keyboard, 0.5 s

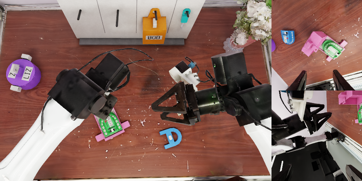R 69 546 85, -94 30 -15, 32 94 -13, 90. L -107 635 128, -8 98 17, 86 15 -48, 46. Camera 859, 1 97 24, 100 -1 0

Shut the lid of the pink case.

L> a15 f33 w35 i1 q41 l7
